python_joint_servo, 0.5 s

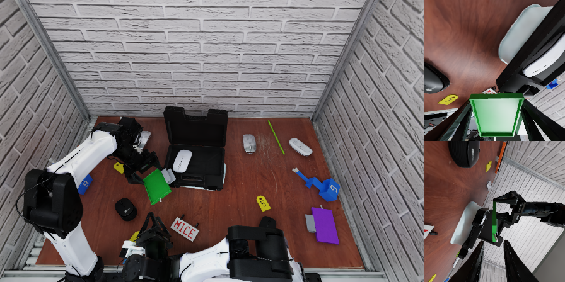R joints 90 115 63 24 74 -86, 164 128 146, 96 23 -14, 4 42 91, 32. L joints -12 104 87 -69 25 -41, 328 164 133, -4 -42 -91, 48 -80 35, 77. Camera -119 -43 881, 63 -1 -77, 0 -100 2
right.servo_j([1.574, 2.003, 1.092, 0.418, 1.294, -1.501])
right.gripper.move(0.032)
left.servo_j([-0.205, 1.808, 1.511, -1.208, 0.429, -0.712])
left.gripper.move(0.077)

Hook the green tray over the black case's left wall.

right.servo_j([1.571, 2.009, 1.094, 0.434, 1.304, -1.507])
right.gripper.move(0.031)
left.gripper.move(0.067)
